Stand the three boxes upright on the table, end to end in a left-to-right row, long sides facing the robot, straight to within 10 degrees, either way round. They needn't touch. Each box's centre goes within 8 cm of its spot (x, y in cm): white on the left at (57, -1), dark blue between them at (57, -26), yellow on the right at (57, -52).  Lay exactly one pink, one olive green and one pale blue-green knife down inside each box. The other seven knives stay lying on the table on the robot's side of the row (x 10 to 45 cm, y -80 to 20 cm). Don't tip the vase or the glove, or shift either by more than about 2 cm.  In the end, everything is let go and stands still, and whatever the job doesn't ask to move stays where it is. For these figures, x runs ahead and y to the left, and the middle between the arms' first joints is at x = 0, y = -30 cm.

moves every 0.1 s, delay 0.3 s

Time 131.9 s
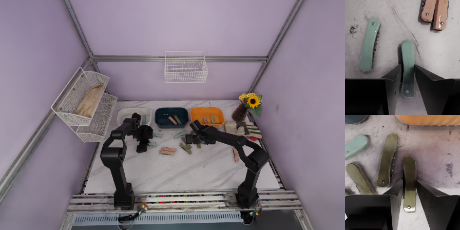C552 R545721373500593537600500500019 L462721367537593502505500400019

R500471500 L500471499
R500483500 L500483500
R500493500 L500494500
R500497500 L500497500
hold
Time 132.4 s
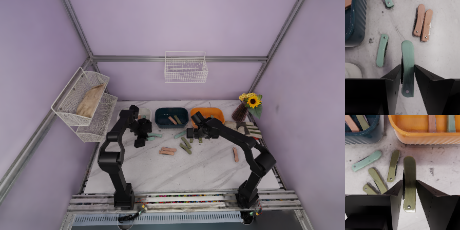C552 R545704373500593537600500500019 L462704367537593502505500400019

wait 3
R500496505
R501492511
R504492528501501500490 L502495504500497499490
R507496543 L503491506500495499490
R509498560502500501490 L509490516499485498490
